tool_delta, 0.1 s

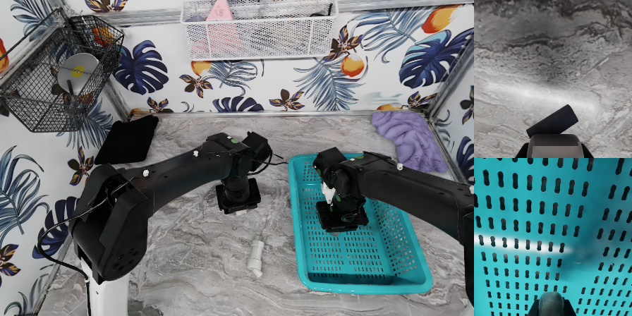R 190 649 271, 1 100 -2, 100 -1 6, 16. L -47 628 326, 1 100 2, 98 -1 18, 31. Camera 692, -7 78 62, 100 9 0

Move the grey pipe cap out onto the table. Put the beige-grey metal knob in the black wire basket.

R499500449501502500484 L512457436502514499469
